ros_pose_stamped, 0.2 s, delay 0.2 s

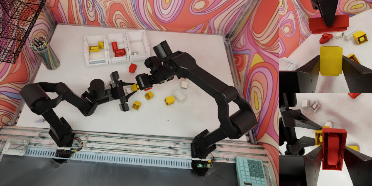R 253 -44 141, 11 51 -85, 57 -73 -37, 27. L 251 14 99, 49 -86 -15, -79 -36 -49, 27. Camera -159 -29 811, 47 2 -88, 8 -100 2
right_pose: {position: {x: 0.2528, y: -0.0444, z: 0.1413}, orientation: {x: -0.922, y: -0.276, z: -0.129, w: 0.240}}
right_gripper: {position: 0.0275}
left_pose: {position: {x: 0.2506, y: 0.0143, z: 0.0985}, orientation: {x: 0.537, y: -0.537, z: 0.628, w: 0.172}}
left_gripper: {position: 0.0272}

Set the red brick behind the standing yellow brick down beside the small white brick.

right_pose: {position: {x: 0.2503, y: -0.0524, z: 0.1575}, orientation: {x: -0.920, y: -0.279, z: -0.132, w: 0.243}}
right_gripper: {position: 0.0000}
left_pose: {position: {x: 0.2390, y: 0.0352, z: 0.0974}, orientation: {x: 0.533, y: -0.541, z: 0.628, w: 0.171}}
left_gripper: {position: 0.0000}
